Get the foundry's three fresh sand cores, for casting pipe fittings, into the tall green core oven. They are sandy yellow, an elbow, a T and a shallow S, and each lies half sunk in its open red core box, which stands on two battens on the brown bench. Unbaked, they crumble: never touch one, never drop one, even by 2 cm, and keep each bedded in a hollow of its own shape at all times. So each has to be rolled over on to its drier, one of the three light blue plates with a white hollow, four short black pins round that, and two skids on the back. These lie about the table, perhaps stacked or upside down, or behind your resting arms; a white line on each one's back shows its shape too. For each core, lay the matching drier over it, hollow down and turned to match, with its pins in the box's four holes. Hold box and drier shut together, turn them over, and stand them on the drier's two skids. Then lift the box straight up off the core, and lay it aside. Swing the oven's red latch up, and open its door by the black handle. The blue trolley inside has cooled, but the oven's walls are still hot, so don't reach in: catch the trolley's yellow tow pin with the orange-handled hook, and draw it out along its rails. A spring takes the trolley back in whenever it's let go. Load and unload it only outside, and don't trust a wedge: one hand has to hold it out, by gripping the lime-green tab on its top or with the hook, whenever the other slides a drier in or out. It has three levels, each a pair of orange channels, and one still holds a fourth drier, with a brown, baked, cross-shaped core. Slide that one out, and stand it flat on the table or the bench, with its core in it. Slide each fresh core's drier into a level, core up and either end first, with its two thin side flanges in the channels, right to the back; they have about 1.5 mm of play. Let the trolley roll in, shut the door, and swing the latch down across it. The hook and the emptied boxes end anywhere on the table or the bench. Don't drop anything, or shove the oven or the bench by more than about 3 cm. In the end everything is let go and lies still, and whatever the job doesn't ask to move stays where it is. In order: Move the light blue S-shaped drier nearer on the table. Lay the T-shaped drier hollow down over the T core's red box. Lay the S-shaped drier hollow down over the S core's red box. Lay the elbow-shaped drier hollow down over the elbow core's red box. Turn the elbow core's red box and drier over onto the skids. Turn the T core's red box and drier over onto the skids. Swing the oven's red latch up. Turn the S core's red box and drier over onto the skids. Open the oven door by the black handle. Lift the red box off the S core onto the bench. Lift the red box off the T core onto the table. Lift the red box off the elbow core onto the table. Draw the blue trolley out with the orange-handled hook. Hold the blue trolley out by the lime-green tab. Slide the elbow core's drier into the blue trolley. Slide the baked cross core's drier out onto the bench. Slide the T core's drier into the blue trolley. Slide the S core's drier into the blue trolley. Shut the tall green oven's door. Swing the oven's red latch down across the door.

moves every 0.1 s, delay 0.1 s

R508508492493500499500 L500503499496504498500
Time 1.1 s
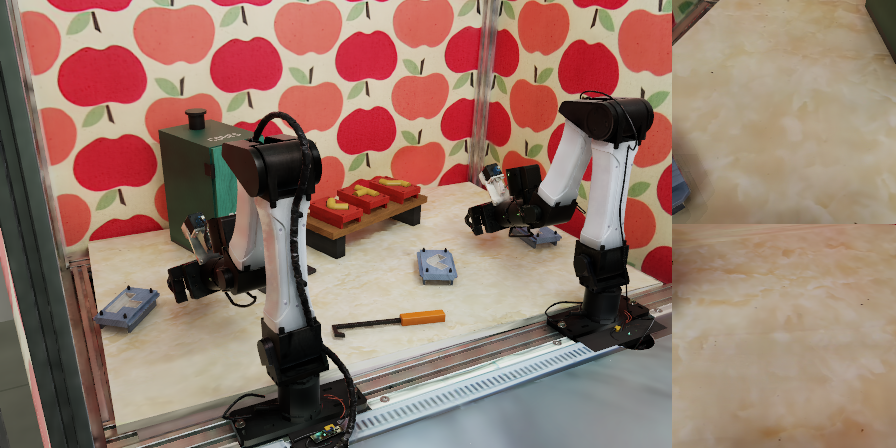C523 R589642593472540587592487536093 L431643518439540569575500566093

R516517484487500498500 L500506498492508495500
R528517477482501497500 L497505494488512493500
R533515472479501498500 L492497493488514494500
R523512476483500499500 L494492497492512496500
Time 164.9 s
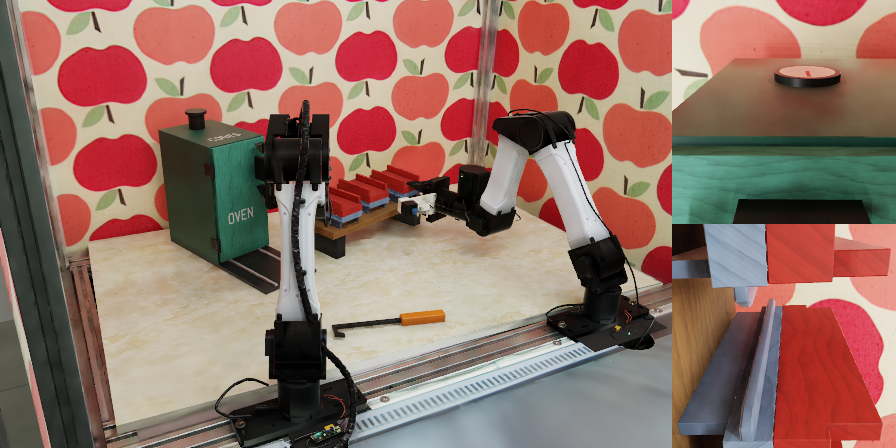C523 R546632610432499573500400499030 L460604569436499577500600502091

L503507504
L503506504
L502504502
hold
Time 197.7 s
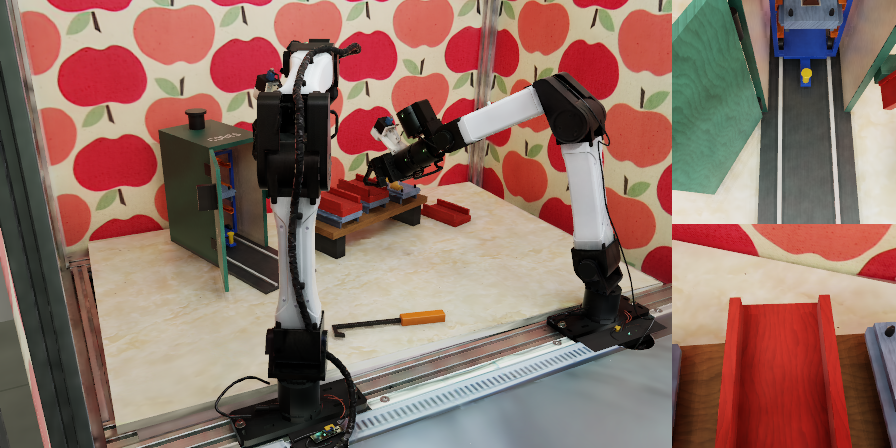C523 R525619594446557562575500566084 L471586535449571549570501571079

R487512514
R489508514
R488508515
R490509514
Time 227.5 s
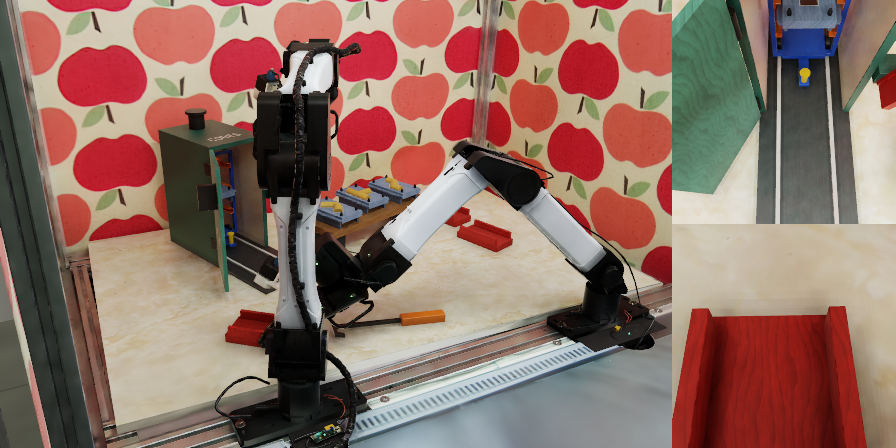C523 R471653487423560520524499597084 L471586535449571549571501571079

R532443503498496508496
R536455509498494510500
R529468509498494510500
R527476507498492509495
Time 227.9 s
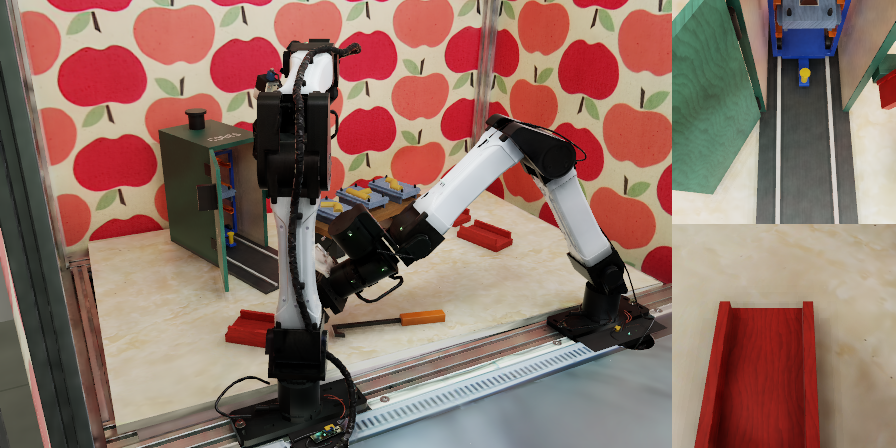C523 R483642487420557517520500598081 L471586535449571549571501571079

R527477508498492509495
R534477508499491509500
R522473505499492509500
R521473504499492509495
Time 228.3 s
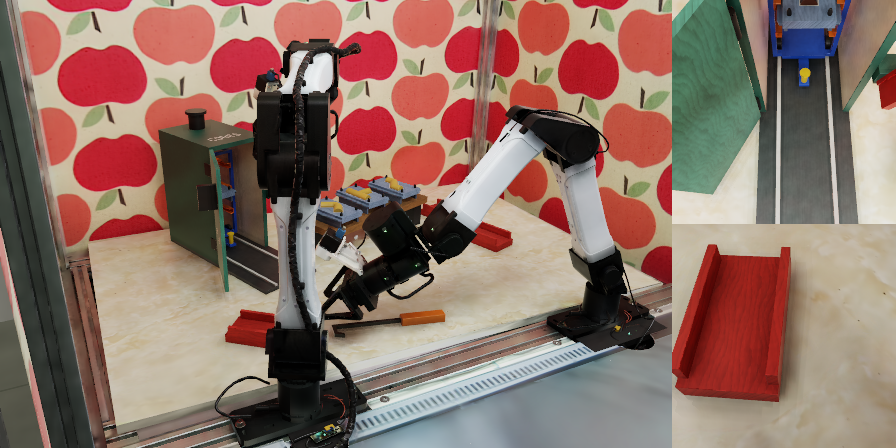C523 R495643490419557512515501599076 L471586535449571549571501571079

R524476505499491509495
R535482507499491507500
R526482505499492506500
R524481503499492507495
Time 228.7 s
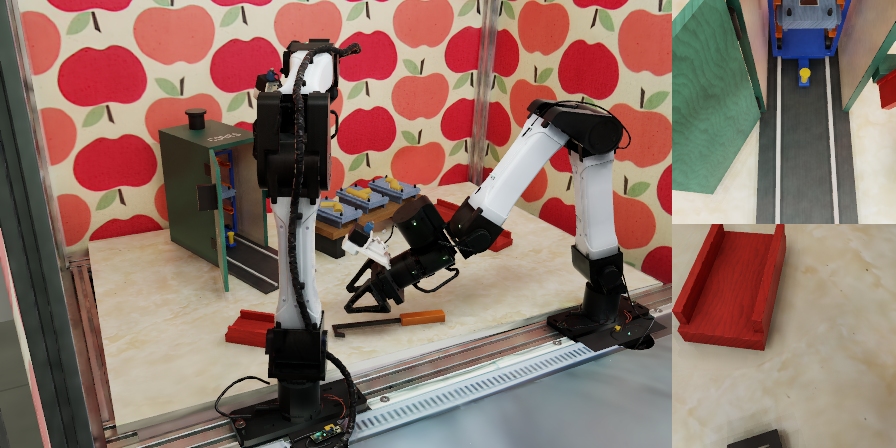C523 R507642493417555506508501600071 L471586535449571549571501571079

R526482503499491507495
R536487506499490506500
R527487505499491505500
R526486503499491506495
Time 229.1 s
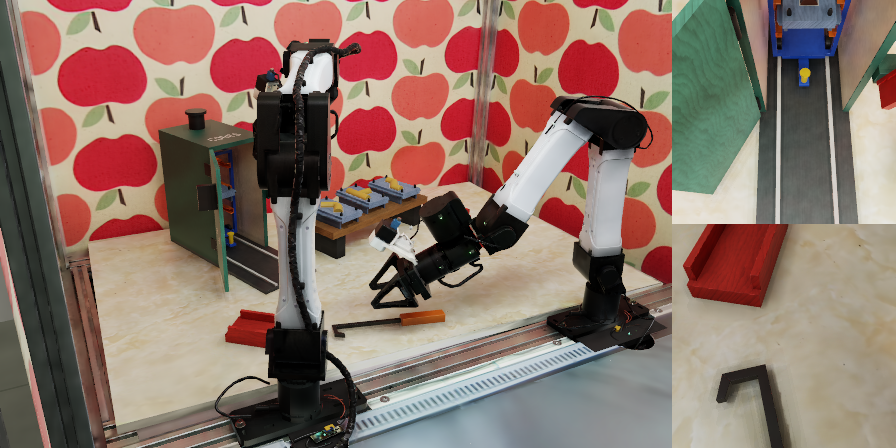C523 R519641496416554500501502600067 L471586535449571549571501571079

R529488502500490505495
R537492504500490504500
R529491503500491504500
R529493502500491503500
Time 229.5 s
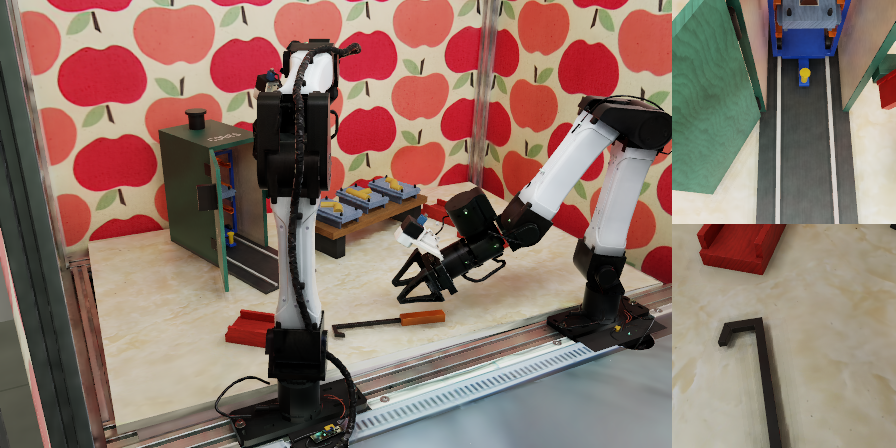C523 R530640498414552495495502600062 L471586535449571549571501571079

R531498502499490501500
R528500501499491500500
R526498500499491500495
R523498498500491501495
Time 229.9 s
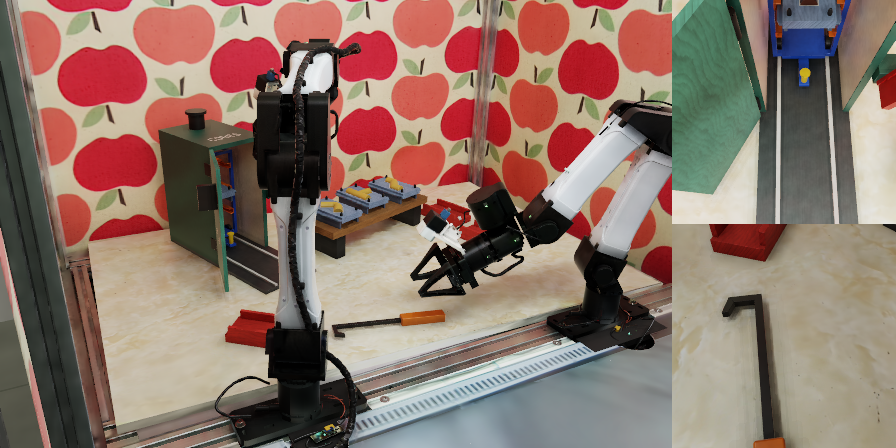C523 R538639501413549490489502599061 L471586535449571549571501571079

R522498499500492501500
R519500500500493502500
R516501500500494502500
R513503500500495502500
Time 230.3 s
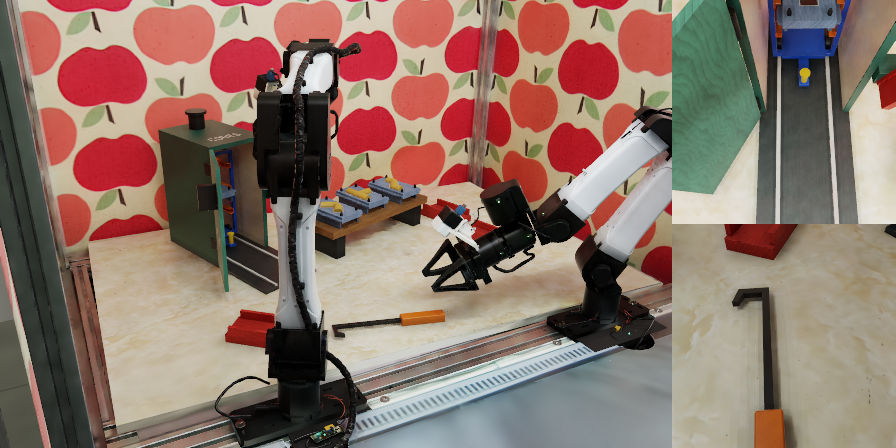C523 R544638502412546487485500599058 L471586535449571549571501571079

R509503498500496501500
R505504497500496500500
R503504497500497500500
R502505498
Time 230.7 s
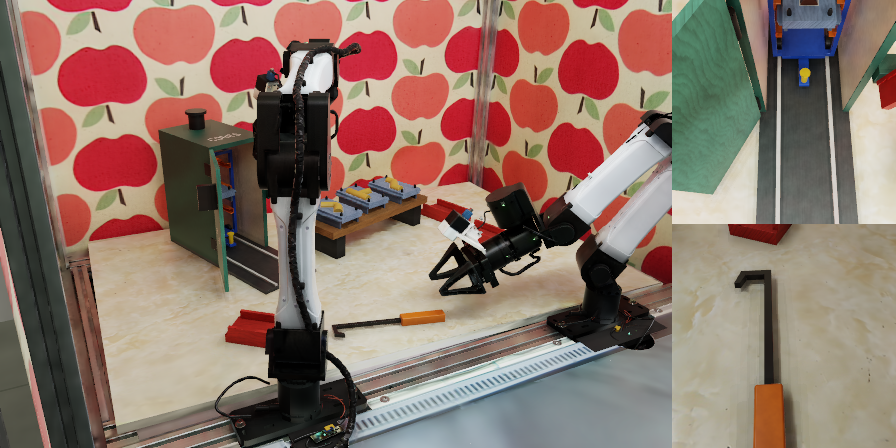C523 R547640503413546486483500599058 L471586535449571549571501571079

R502507498
R500503499
R499498499
R498494499500498503500
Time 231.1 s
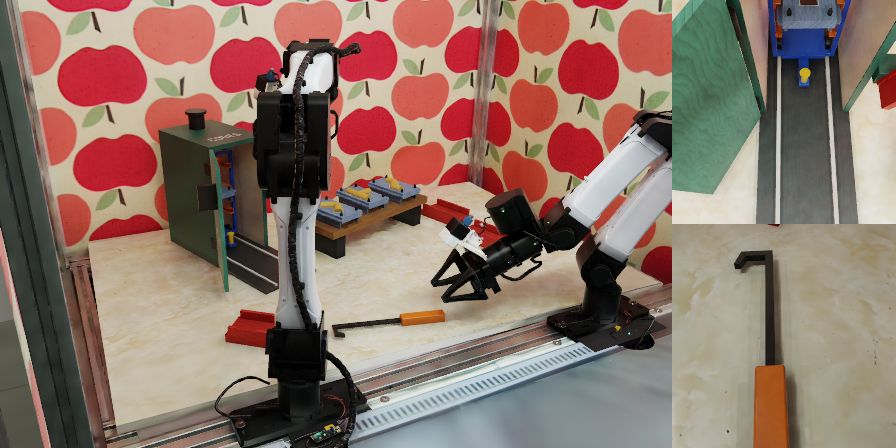C523 R548643503414548485483500599058 L471586535449571549571501571079

R498494498
R499495498
R499496498
R499496499
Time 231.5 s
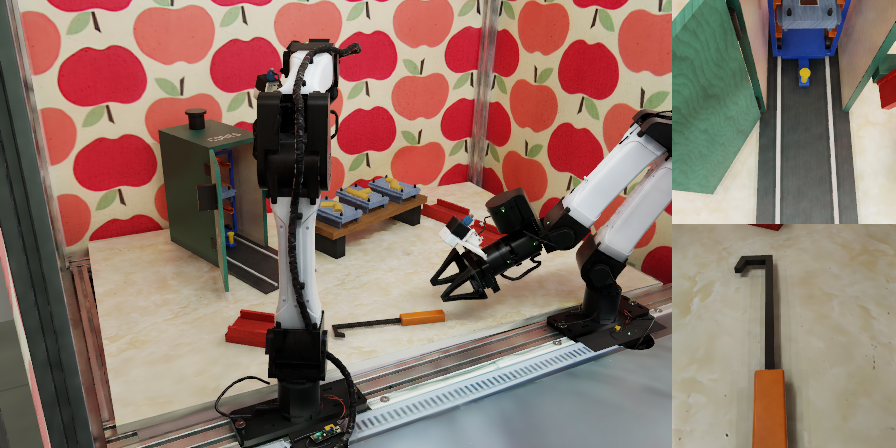C523 R548643503413547485483500598058 L471586535449571549571501571079

R499496499
R499497499
R499498499
hold
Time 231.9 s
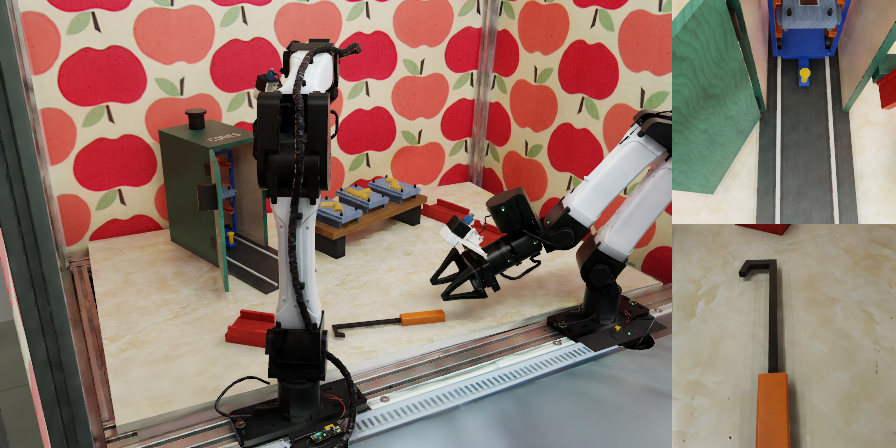C523 R548642502413546484482500598058 L471586535449571549571501571079

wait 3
R490497499500501503500
R480495498501501506500
R470500495501501506500
R463501494500503507500
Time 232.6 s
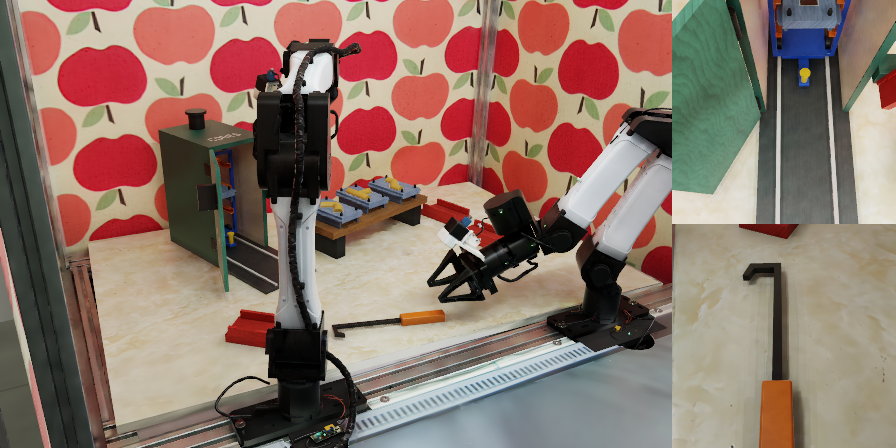C523 R546644501413546482480499598058 L471586535449571549571501571079

R463501496500503508500
R468502499500504508500
R475500502500504508500
R484500502499504506500
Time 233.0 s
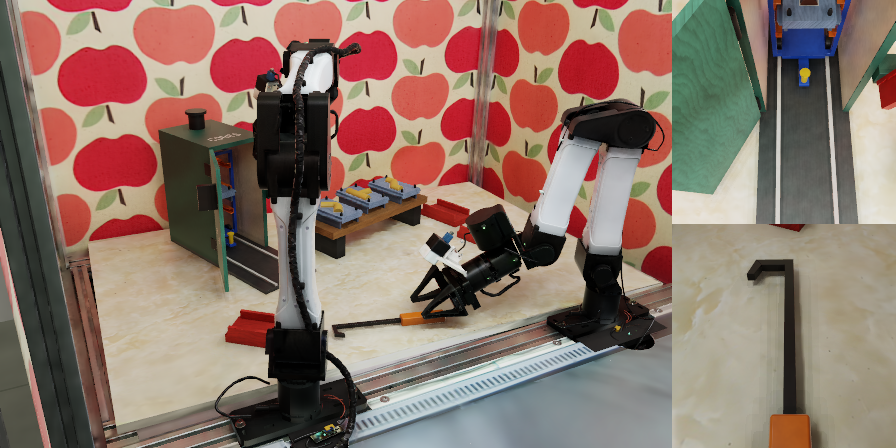C523 R539649498414546481478499598058 L471586535449571549571501571079

R490501503499504504500
R494504503499504501500
R497507503499503499500
R499509502499503498500
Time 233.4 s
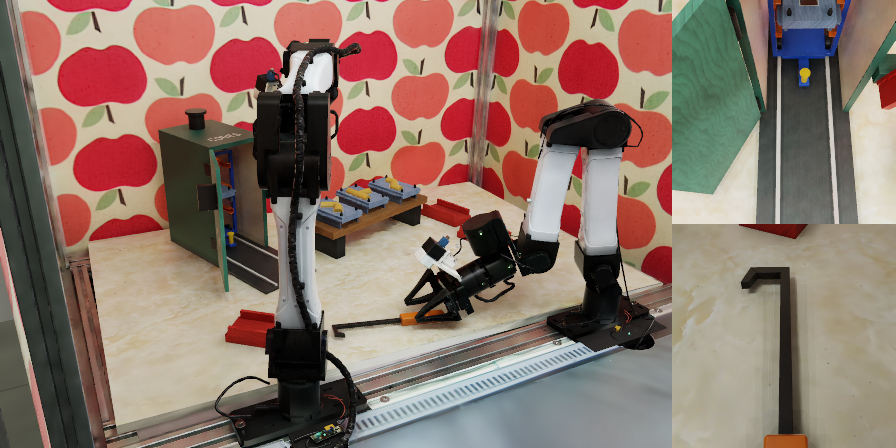C523 R536651498412544482479499598058 L471586535449571549571501571079

R499509502499503498500
R500510502499503498500
R500511502499503497500
R500509502499503498500
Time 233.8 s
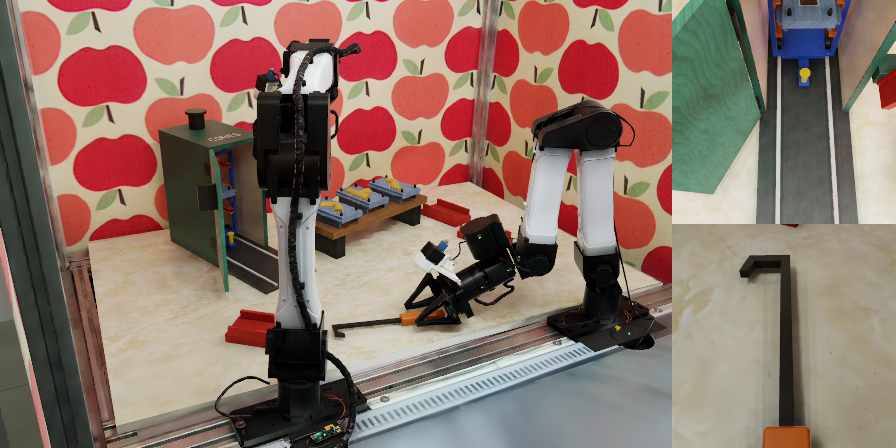C523 R536653498412545482479499598058 L471586535449571549571501571079

R500507502500503498500
R500505502
R500504502
R500504503
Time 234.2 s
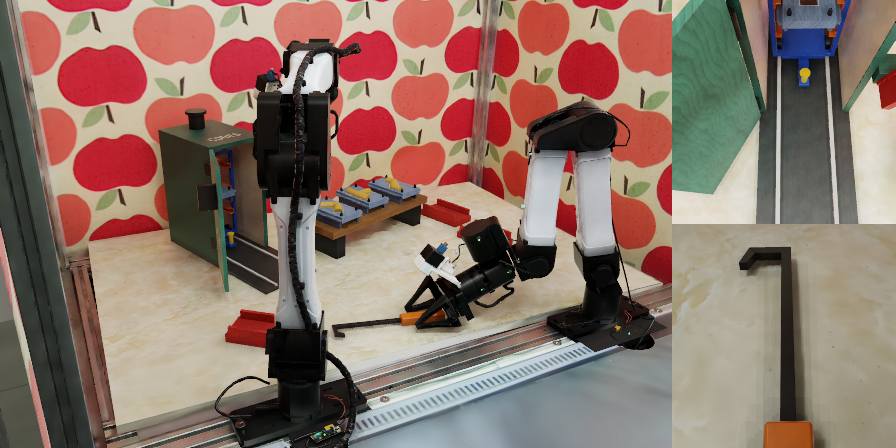C523 R536654498413545482479500598058 L471586535449571549571501571079

R500504503
R500504502
R500503502
hold
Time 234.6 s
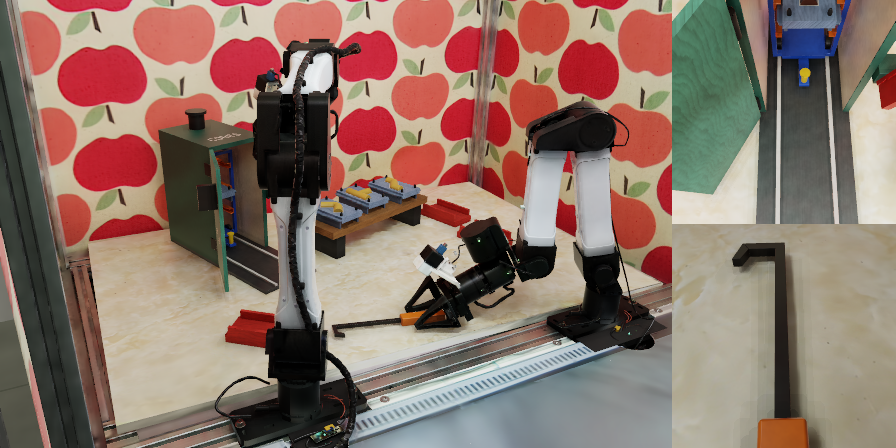C523 R536655498413546483481500598058 L471586535449571549571501571079

hold
hold
hold
R500500500500499500460
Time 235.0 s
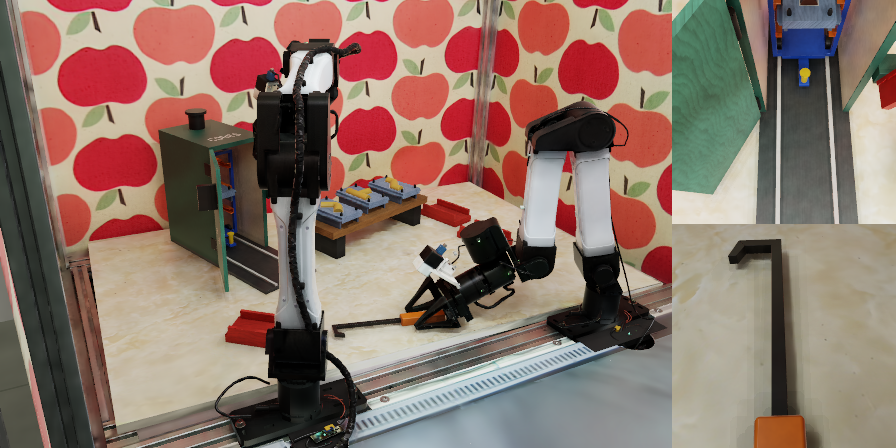C523 R536655499413547484482500598058 L471586535449571549571501571079

R500500500500499500460
R500500500500500500469
R500500499500499500487
R500500499500499500488
